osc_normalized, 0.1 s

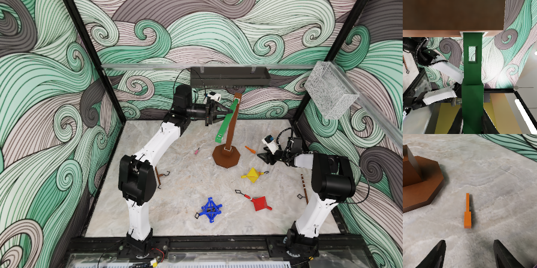R 445 -271 50, 61 55 -57, 68 -73 3, 57. L 376 -39 402, -15 -99 1, 1 0 100, 20. Camera -135 75 876, 65 -1 -76, -1 -100 1

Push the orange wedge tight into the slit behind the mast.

[0.000, 0.000, 0.000, 0.000, 0.000, 0.000, -0.24, 0.008, -0.004, 0.002, 0.000, 0.000, 0.000, 1.00]
